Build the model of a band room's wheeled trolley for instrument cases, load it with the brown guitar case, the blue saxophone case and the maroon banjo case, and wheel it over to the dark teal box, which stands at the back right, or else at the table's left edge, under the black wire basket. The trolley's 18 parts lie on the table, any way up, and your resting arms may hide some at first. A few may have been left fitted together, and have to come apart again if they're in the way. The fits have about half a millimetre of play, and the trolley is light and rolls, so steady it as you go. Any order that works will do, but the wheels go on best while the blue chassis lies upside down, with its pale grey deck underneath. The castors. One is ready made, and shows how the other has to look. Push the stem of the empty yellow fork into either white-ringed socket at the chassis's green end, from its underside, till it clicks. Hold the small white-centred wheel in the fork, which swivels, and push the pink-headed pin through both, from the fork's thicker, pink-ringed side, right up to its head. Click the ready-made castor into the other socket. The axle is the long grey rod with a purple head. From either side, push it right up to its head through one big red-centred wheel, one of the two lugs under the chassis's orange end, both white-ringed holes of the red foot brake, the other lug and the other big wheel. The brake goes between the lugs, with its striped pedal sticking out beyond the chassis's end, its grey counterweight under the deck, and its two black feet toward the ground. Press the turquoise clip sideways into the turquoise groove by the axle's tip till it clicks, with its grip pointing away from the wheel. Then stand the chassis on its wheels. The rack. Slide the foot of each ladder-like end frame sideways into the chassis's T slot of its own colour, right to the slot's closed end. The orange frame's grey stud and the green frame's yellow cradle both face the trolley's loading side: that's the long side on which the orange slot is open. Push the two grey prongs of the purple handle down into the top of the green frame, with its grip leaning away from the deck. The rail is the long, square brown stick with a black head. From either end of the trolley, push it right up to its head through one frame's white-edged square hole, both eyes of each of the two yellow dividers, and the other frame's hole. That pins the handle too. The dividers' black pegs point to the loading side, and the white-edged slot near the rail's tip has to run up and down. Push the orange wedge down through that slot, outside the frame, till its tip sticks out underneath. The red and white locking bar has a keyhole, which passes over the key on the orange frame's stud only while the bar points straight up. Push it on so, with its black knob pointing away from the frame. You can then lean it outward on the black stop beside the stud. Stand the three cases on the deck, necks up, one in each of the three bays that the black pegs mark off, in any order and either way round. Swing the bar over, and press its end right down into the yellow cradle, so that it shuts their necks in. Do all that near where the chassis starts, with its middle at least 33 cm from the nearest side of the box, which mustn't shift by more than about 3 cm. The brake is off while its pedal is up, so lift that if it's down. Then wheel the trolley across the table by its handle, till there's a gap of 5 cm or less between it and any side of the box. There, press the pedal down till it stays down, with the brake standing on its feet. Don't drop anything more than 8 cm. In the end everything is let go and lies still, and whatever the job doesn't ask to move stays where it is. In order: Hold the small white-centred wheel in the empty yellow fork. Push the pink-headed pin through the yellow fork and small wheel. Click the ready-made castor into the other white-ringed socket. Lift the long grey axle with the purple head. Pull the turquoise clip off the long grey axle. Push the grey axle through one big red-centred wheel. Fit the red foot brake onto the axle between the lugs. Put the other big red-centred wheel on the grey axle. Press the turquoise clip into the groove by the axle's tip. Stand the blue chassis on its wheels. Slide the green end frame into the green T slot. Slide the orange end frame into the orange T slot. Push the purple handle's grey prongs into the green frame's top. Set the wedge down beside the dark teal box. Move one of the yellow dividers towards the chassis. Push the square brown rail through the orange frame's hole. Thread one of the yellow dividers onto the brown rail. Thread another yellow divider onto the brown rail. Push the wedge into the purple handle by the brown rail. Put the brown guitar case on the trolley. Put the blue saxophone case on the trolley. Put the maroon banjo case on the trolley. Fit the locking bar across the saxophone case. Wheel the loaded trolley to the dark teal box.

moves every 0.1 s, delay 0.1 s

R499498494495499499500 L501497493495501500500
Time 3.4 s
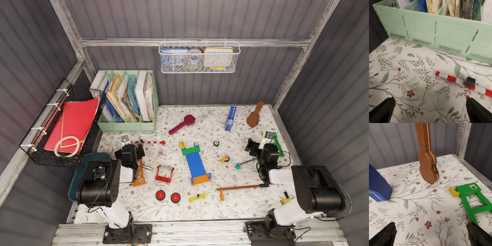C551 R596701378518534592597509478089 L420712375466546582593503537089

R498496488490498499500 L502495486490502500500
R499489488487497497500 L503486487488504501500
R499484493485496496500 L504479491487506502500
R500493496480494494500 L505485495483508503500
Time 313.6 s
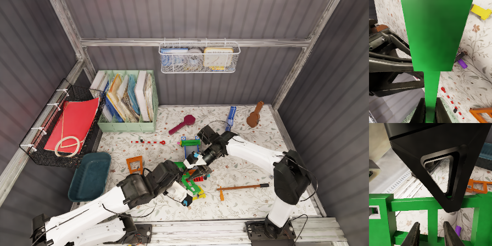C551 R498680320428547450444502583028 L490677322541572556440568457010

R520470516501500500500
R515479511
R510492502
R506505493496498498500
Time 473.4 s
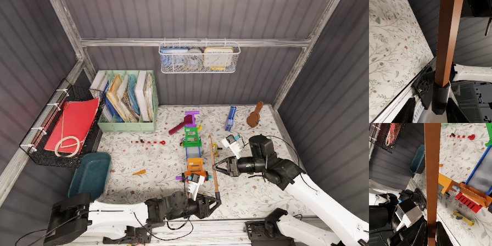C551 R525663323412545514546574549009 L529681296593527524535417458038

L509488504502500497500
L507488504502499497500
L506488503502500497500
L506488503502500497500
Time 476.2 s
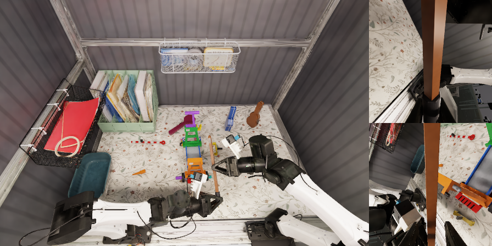C551 R525663322412545514546574549031 L531678297594524525533416456017

R516499485497495498500
R522487490499497500500
R526475497502499502500
R520475498503500503500
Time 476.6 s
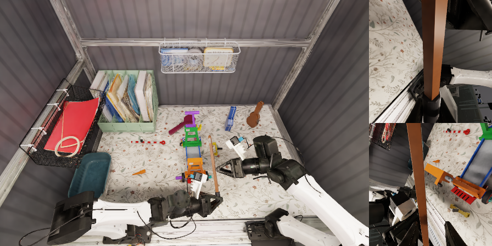C551 R532662323413548515549574546031 L531678297594524525533416456016

R509483493502497502500
R501494488500494501500
R499496490499495501500
R498494493500496502500
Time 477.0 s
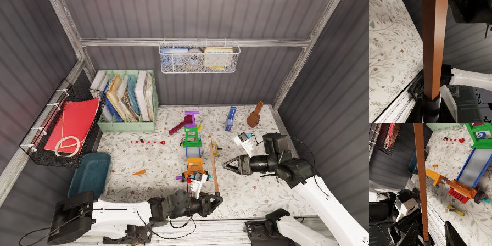C551 R535660323413547517549573548031 L531678297594524525533416456016

R498493494500497502500
R499493496500497502500
R499495497
R499498498
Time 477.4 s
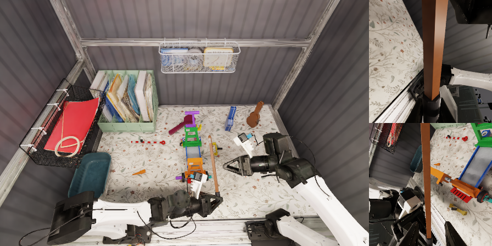C551 R535658321412545515546574549031 L531678297594524525533416456017

hold
hold
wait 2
R501504506504499497500
R501506512509497494500
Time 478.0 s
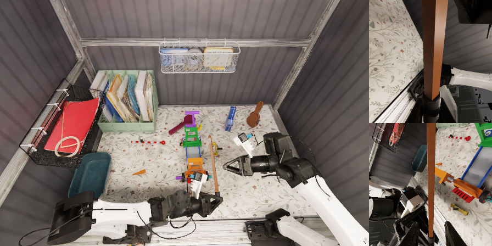C551 R535658321412545514545574550031 L531678297594524525533416456017

R502508521512496492500
R502509527515496490500
R504511533516495488500
R505514535517495487500
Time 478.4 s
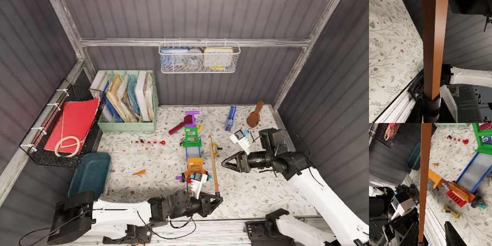C551 R534661327414550513547565560031 L531678297594524525533416456017

R507517538518493485500
R509521539519491484500
R510523540519490483500
R511526540519489483500
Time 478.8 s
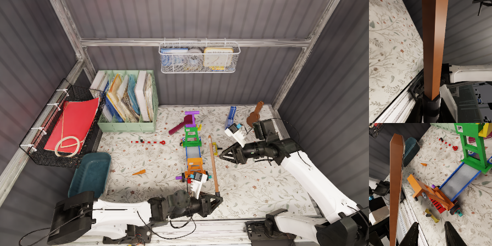C551 R535666340420559514549549573031 L531678297594524525533416456017

R510521529515491486500
R511523529514490486500
R512525530513489486500
R512523528511490487500
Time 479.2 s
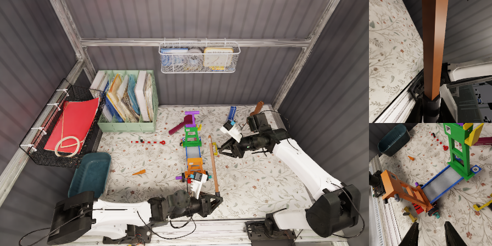C551 R537672350426566514545532583031 L531678297594524525533416456017

R513528528510489487500
R514530527510487486500
R513527525509489488500
R515531524508488487500
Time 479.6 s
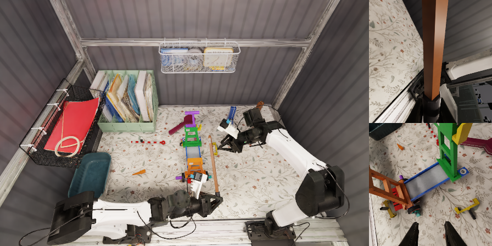C551 R539681359432572512537520591031 L531678297594524525533416456017

R516533523508486487500
R515530521508487488500
R517534520507486488500
R518537518506485487500
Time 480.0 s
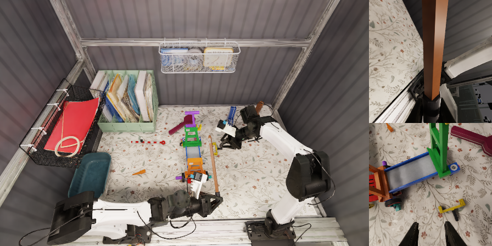C551 R543689366437577510526509596031 L531678297594524525533416456017

R516533517505487489500
R517536515504486489500
R517534512503486490500
R517532512503487490500
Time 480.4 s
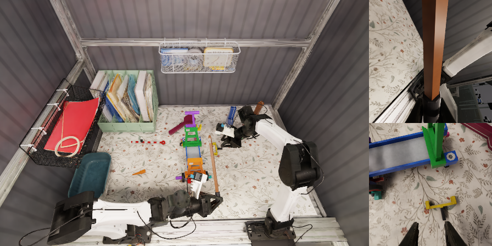C551 R546699373443582507513501599031 L531678297594524525533416456017

R514525506501490492500
R513522502499493493500
R511519501498495494500
R511520502497496495500
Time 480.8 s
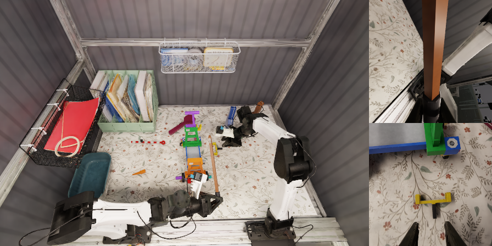C551 R548704376446584505504497600031 L531678297594524525533416456017

R511520500496497495500
R510518499495498495500
R509516498496498495500
R509515498496499496500
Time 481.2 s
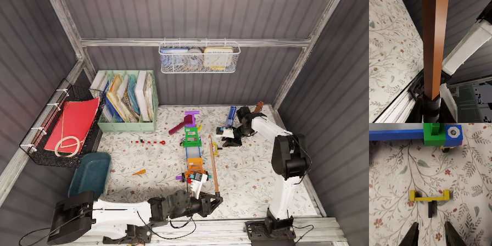C551 R550708378448585503500496600031 L531678297594524525533416456017

R509516497495499496500
R509515497495499496500
R508513496495500496500
R507510494495500496500
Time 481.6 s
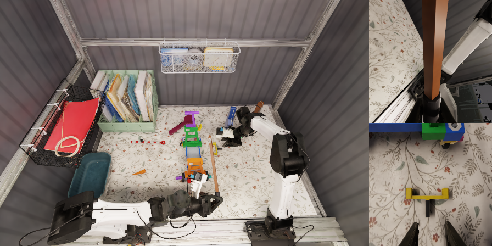C551 R550710379448586502498496600031 L531678297594524525533416456017

R507509493495501497500
R507508494495501497500
R506509494495501497500
R505508494495501497500
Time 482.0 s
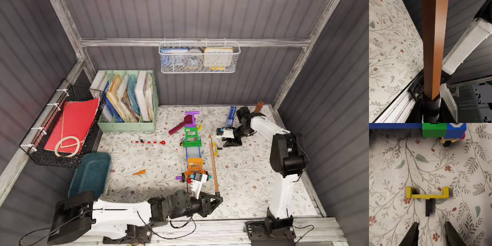C551 R551711379449586502498497600031 L531678297594524525533416456017

R503505495497501498500
R502502497
hold
hold
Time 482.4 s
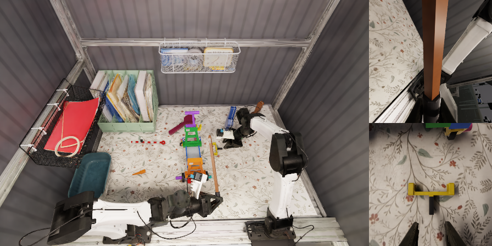C551 R552713378451587499498500600031 L531678297594524525533416456017

hold
R497505503502501500500
R494510507503502500500
R491515506503502500500
R490517504
R489518501
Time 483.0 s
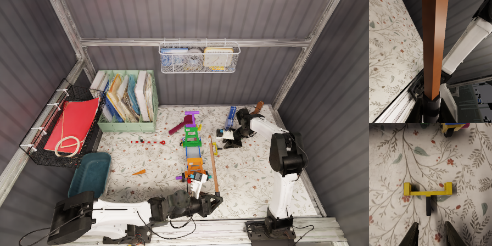C551 R552714379451587502500498600031 L531678297594524525533416456017

R489515501
R490513501
R491512500500500500500
R492513498
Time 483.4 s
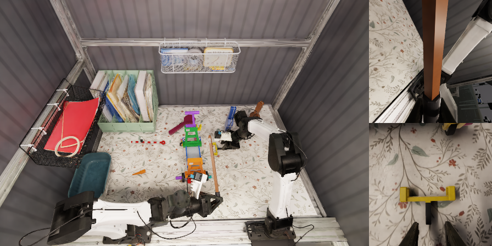C551 R550718379451587503501497600031 L531678297594524525533416456017

R491514497498499500500
R491514497
R492511498
R493507499
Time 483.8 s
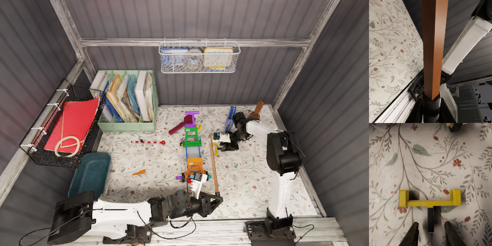C551 R549721378452588501500499600031 L531678297594524525533416456017

R495505499
R495505499
R495505499
R496504499
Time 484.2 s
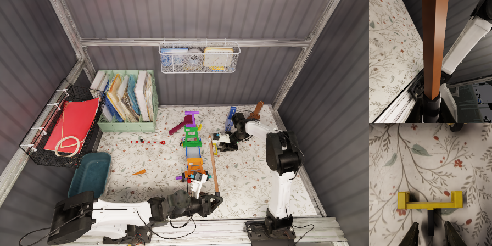C551 R548721378452588501500499600031 L531678297594524525533416456017

R497503499
R499502499
hold
hold
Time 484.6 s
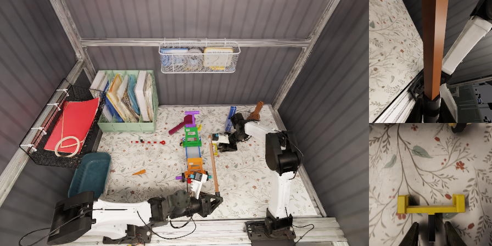C551 R548722378452587501500499600031 L531678297594524525533416456017

hold
hold
R499500499
R497501499
R497501499
R498500499
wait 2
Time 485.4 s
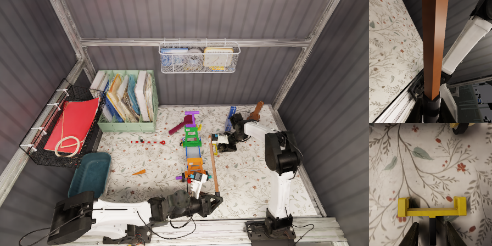C551 R547722377452587500500499600031 L531678297594524525533416456017

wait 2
R500499501500500500469
R500499501500500500469
R500499501500500500488
R500499501500500500494
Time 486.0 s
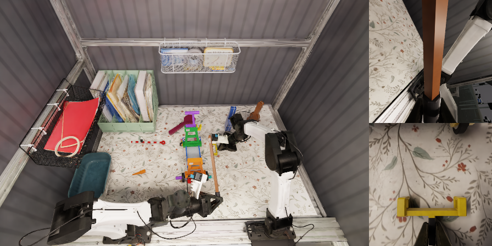C551 R547722377452587500500499600007 L531678297594524525533416456017

R500499501500500500494
R500499501500500500494
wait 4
R501491495498500499494 L495514499495497507490
R503483490495500499494 L490528499490494513490
R499470485494500499494 L487524491487494514490
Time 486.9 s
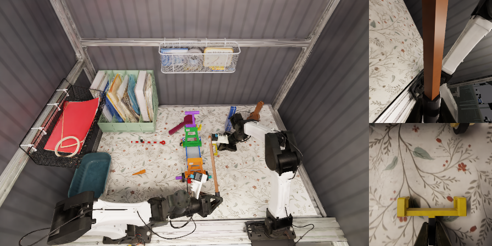C551 R547722377452588498500502600007 L530681297592528526537417459017

R495459481495499500494 L487513483487496512490
R493459481497499500494 L489501482489497508490
R490453477498498501494 L489497483490497506490
R489451475498498501494 L487499483491496507490
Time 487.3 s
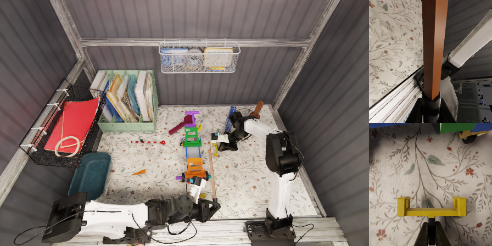C551 R545714372453588492498508600007 L528681291590538523543416467017

R488451472498498501494 L486501482491496507490
R487449471498498502494 L485499482491496507490
R487448472499498502494 L484498484491496507490
R487449474500497503494 L483499485491496507490
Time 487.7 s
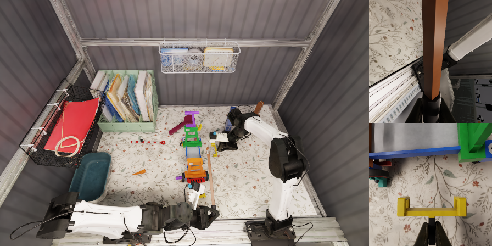C551 R542704366454588489496510599007 L526680285588542519546416473017

R487447477502498503494 L482499485491496508490
R486446479504498504494 L480500484490495509490
R488451483504499504494 L482501487492495508490
R486453486505500504494 L480501486491495509490
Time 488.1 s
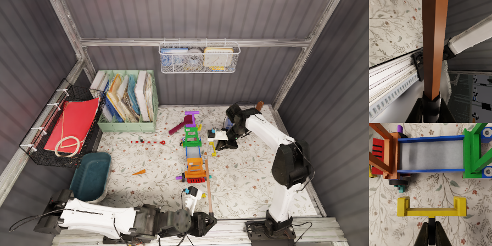C551 R537690360453588490492508599007 L522676277586548515550416480017

R484454488505501503494 L478502485491495510490
R480459486504502502494 L477499483490495510490
R479462485504502500494 L476499483490495510490
R481468483503503499494 L476500485491495510490
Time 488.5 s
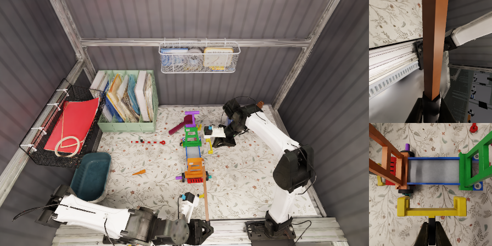C551 R530680357452587492491505600007 L517674269584554510555417488017

R484471485503504498494 L476501486492495511490
R484474487504504499494 L478501489494496510490
R484475489505504499494 L480501492495496510490
R481479492505503501494 L483504497496497509490
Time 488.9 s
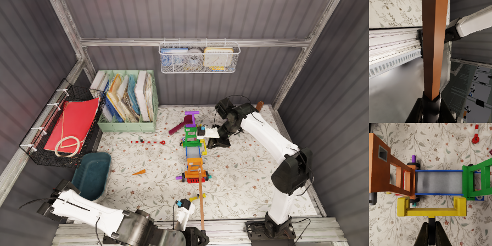C551 R524676353454588492492505600007 L513672263580559505560420493017

R479483494506503501494 L486505499496497509490
R478491497506503502494 L489509501496498509490
R476497500505503502494 L491510500496499509490
R476501501505502502494 L493513503496499509490
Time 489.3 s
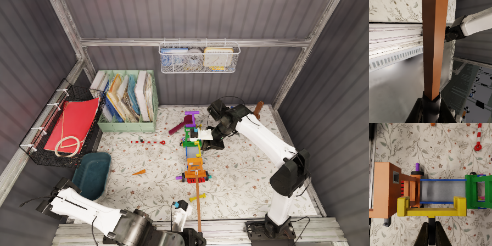C551 R516674349454589493493504600007 L511671262577564502564423497017

R479505501503501501494 L494514506496499509490
R482508501 L495512507497498508490
R489506504 L495512506497499507490
R494502505503501501494 L495512506497499507490
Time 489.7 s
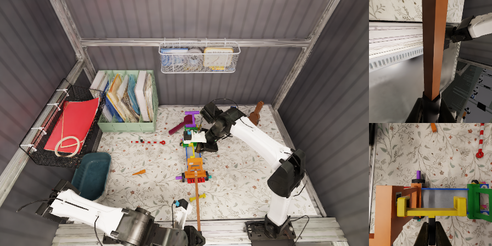C551 R510676348454589493492504600007 L510674263573568501568427500017

R498499506503501501494 L495511506498499507490
R498499505503501501494 L495510507499499506490
R499499505503501501494 L495509507500499505490
R499499505503501501494 L495507510500498504490
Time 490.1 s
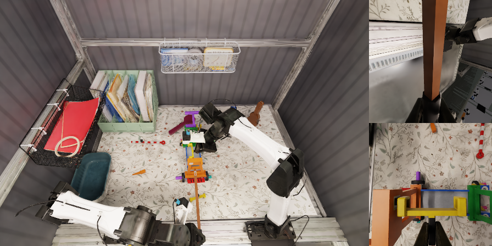C551 R510676348454588493493504600007 L511675265572570500570428504017

R499499504503501501494 L495507510501498504490
R500500502 L495508509501498504490
L494507506501499504490
R501497500 L494507504501499504490
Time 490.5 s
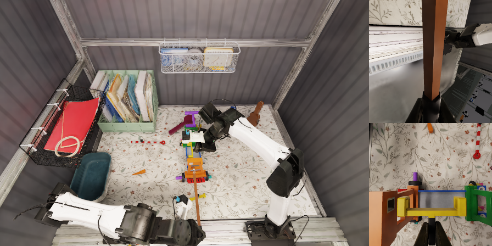C551 R509677349454589495493502600007 L511675268572570502570428506017

R500495500 L494507503501500504490
R501495499 L494507503501500504490
R501495499 L494507503501500504490
R501495499 L494507503501499504490
R500496499 L495506502501500504490
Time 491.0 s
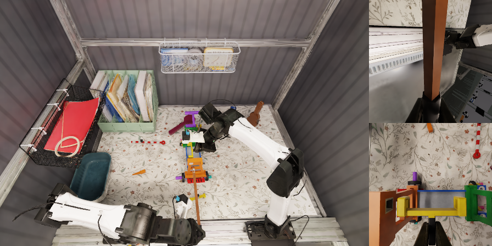C551 R510677349454588496494502600007 L511676268571571502570429505017

R500497499 L496505501501500503490
L497503501
L499502501
hold
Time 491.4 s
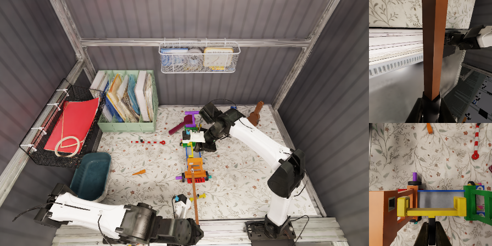C551 R510676349453588496494501600007 L509677268569572502572431505017

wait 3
R500500499 L501499500
R499499498 L502498500500500498490
R499499494 L501498502
R499499492 L500498504499499497490
R500499492 L500497504499499497490
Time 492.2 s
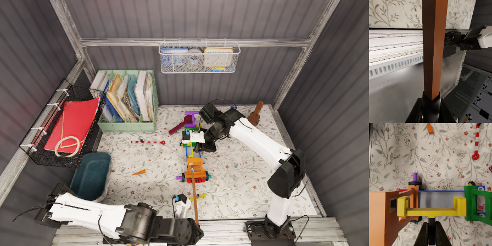C551 R509676348453588496493501600007 L509677269569573503572431505017

R500500496 L500498502
hold
R500502501 L501501498
R500502501 L501501498
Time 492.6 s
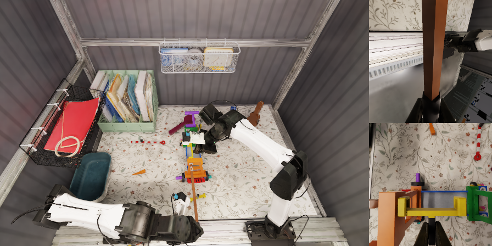C551 R509675347453588496493501600007 L509676270570572504572430506017

R500502501 L501501498
R500502501
R500502500
hold
